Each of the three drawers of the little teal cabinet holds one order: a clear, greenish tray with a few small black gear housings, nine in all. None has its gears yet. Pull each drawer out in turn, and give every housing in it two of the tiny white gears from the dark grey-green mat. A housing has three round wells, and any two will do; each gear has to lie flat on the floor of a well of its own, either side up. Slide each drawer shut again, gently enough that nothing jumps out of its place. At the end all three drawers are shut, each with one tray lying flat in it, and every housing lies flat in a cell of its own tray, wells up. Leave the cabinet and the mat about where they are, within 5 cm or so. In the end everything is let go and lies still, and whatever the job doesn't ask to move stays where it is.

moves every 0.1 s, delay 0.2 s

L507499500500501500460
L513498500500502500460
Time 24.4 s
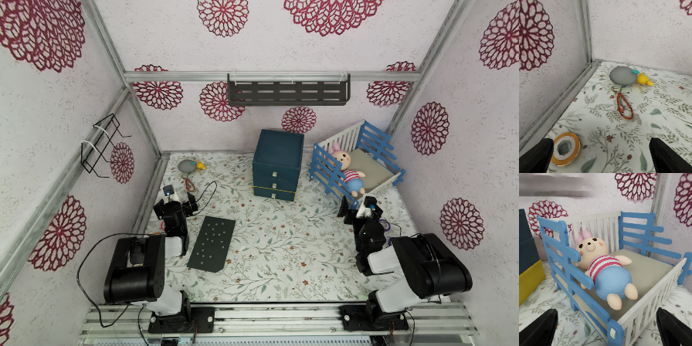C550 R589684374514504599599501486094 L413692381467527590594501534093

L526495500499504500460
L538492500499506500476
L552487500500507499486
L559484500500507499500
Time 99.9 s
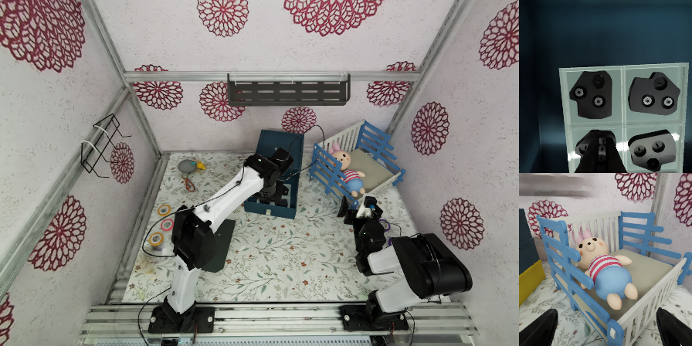C550 R589684374514504599599501486094 L504678371506594532598500482007

hold
L500495500501500499500
L499489500502500498500
L497475498505500496500
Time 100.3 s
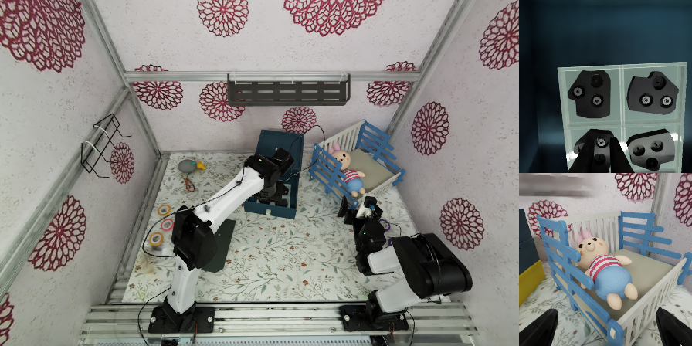C550 R589684374514504599599501486094 L504678371506594532598499482015

L495462496508500493500
L487446495512499491500
L480433494516498488500
L465438499518495489507
L455449505518493491507
L444470513517490495500
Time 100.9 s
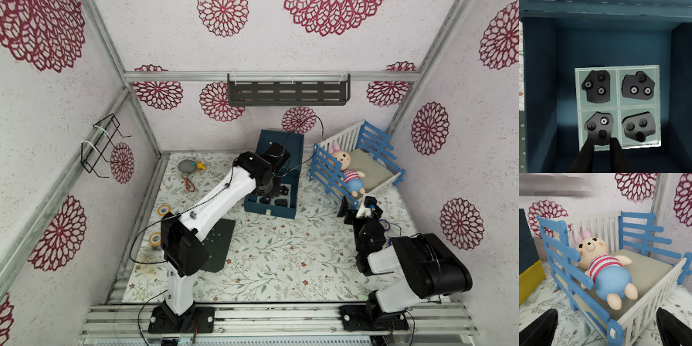C550 R589684374514504599599501486094 L502665369513590541598494482016

L442484517517490497500
L445500516515491500500
L449508516514492500500
L455518514511493501500
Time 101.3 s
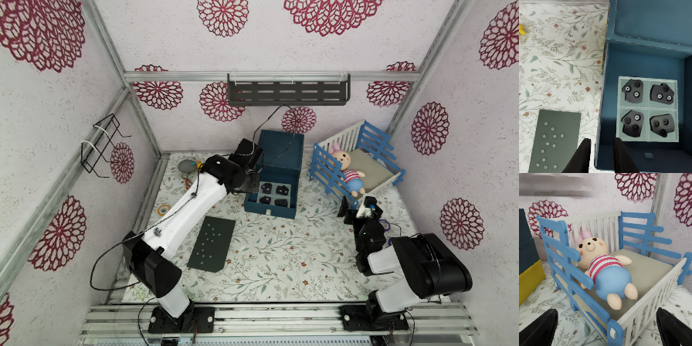C550 R589684374514504599599501486094 L481659370510583554600492495021

L458527511508494502500
L464539507505495502500
L469547503502496501500
L473554498499497500500
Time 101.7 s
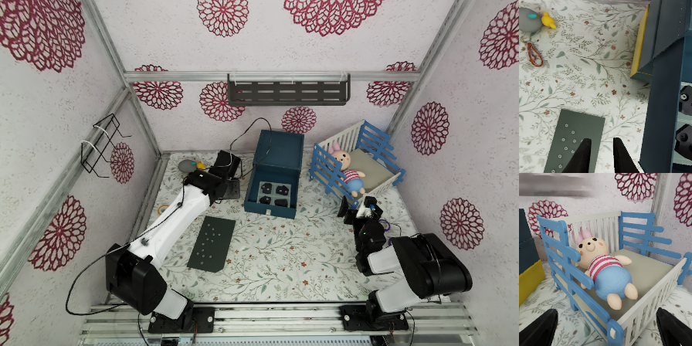C550 R589684374514504599599501486094 L467670371502583556600496503021

L477555495498497498500
L481552492497497496500
L484548491496497494500
L488541493496497493500
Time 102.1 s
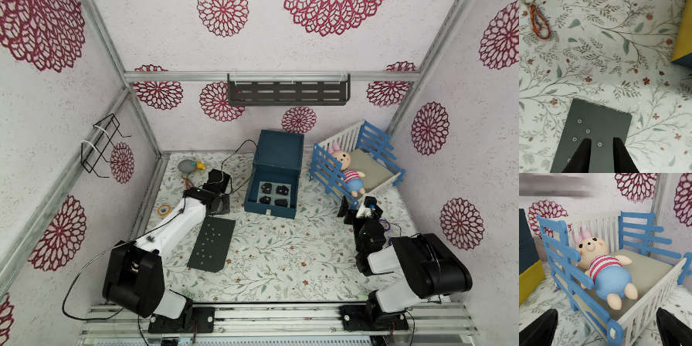C550 R589684374514504599599501486094 L456691367494588548599501511021

L489539494495496492500
L495536494493498494500
L499534495492500496500
L502527496494501497500
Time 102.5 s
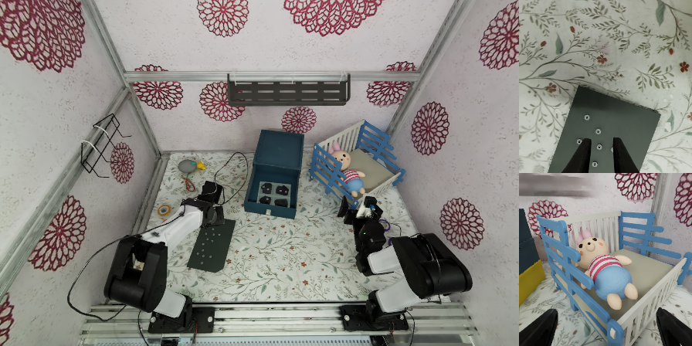C550 R589684374514504599599501486094 L450706362495592539599499516021

L502522496495501498500
L501513497497500498500
L500507498
L500504499
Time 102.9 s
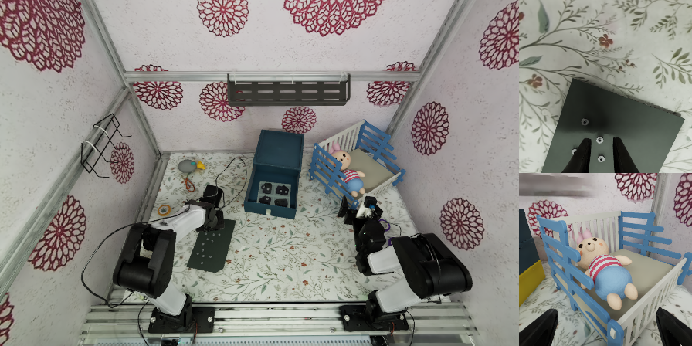C550 R589684374514504599599501486094 L450714361495595531599500517021

L500503499
L500504499
L499504498
L499505497499500498500
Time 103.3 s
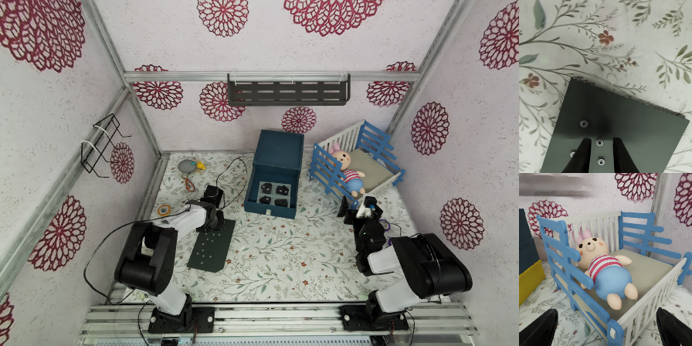C550 R589684374514504599599501486094 L450715361495595530599500517021

L499506497
L499506497
L499505497
L499506497498500498500
